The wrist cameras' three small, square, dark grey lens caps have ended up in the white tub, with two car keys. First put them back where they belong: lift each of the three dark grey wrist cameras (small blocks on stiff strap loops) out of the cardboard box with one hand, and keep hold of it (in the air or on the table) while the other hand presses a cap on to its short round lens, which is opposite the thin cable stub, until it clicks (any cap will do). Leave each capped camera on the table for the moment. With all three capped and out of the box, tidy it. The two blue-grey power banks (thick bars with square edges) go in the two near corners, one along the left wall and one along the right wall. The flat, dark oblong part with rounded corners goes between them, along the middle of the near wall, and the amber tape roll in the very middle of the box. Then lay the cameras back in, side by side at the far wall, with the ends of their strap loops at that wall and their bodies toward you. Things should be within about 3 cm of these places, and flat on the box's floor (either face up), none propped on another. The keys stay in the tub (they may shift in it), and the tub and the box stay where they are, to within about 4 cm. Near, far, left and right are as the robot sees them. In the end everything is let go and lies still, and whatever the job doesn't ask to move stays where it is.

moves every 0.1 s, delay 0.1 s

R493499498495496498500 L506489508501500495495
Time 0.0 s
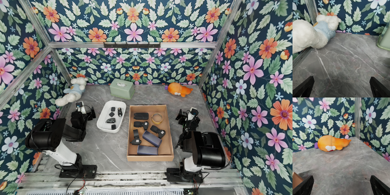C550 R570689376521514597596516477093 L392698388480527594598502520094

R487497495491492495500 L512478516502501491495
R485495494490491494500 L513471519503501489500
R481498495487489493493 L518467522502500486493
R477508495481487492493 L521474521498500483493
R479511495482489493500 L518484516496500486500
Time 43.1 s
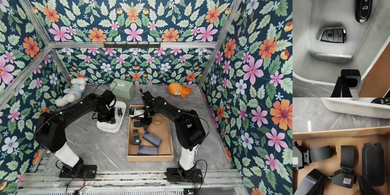C550 R492698362456590502503499600055 L442696361514599508598485514003

R493461489513494526500 L520474484503515477498
R493465487513494526500 L523476483503516476498
R493465485513494526500 L525476483504516476498
R494467481514494527500 L530479481506516475498
R494469477515494527500 L534483481506516474498
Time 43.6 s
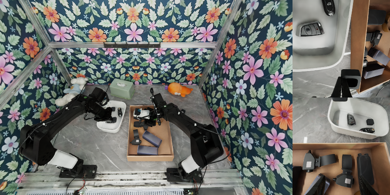C550 R492685356432572512501485599055 L448683356541590511591459497003

R495469476515494527495 L537485480506516473498
R494466478514494527495 L540483481507517473498
R494461481514495528500 L540477482508517472498
R495459482514495528500 L539472483509517472498
R496458481514495527500 L536467484509517472498
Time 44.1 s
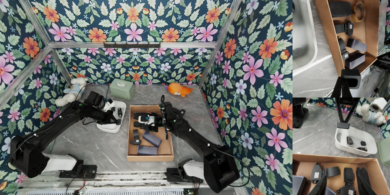C550 R492676346413547516502471596050 L458677349566574509574436479003

R497457482514495527500 L535466484509517472498
R498456481514495527500 L534465483509517471498
R499457481514495527500 L533464481508517471498
R499456481514495526500 L532462481508517471498
R499454481515496526500 L532460481508517471498
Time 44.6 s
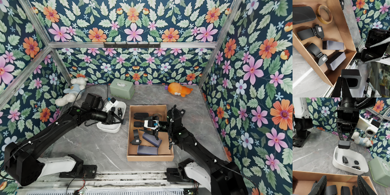C550 R492664338403517516508460591050 L468666343586551503548421461003

R494460486513497523500 L527466484507515475498
R490468489511497519500 L521473487506512480498
R488475493509498514500 L516478490505510485498
R491481497507500511500 L512482491504508488498
R494485498506502510500 L510485491503508489498
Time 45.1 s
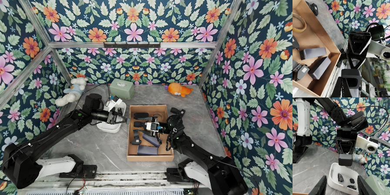C550 R488655334401495511512452587050 L475657340595531496525416451003

R494488499505502509500 L509489491502507490498
R494491500504502508500 L509490491502507491498
R494492500503502508500 L509490490503507491498
R497493500503503507500 L507491492503506493498
R500494500502503506500 L505494493502505494498
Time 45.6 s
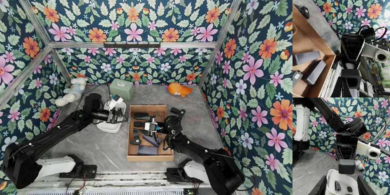C550 R485652334401487509514449585050 L477653339597523493516416449003

R502495500502503504500 L504496494501505496498
R502497500501503503500 L504498493501505496498
R502499500500502502500 L503499494501504497498
R502500500500502502500 L503499494501504497498
L503499495501503497498
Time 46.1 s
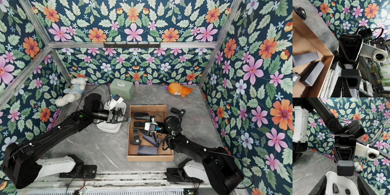C550 R485651334402484510517448584050 L478652338597521491513416448003

L502499497501503498498
L501499499
L501500500
hold
L501502501
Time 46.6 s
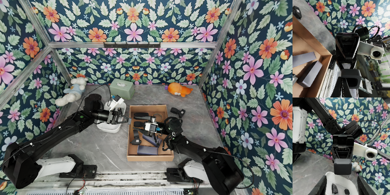C550 R485651334402483511519448584050 L479652337598519488510416447003

L500502501
hold
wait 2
R495499500
R491497501
R489496503
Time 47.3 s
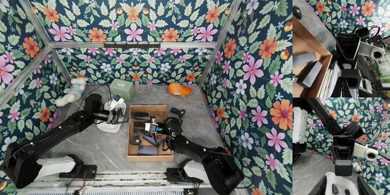C550 R485651333402483511518449584050 L479652337597519488510416447003

R489495506500501500500
R492493507
R492492507
R492492507
R490491507
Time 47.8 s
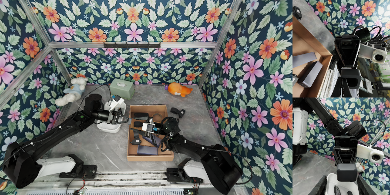C550 R482651333402483510517451585050 L479652337597519488510416446003

R491492506
R494493505502502501500
R497494505502502501500
R498494505502502501500
R498494505503501500500
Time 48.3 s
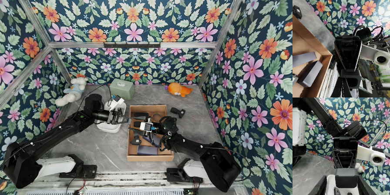C550 R479650334402483511518451585050 L479652337597519488510416447003

R498494504503501500500
R498495503
R499497502
hold
hold
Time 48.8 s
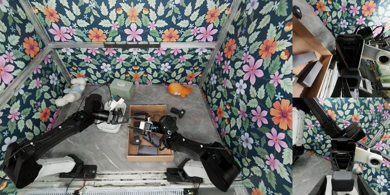C550 R479649335402482511519449584050 L479652337597519488510416447003

hold
hold
R500500500500500500460
R500500500500500500460
R500500500500500500469
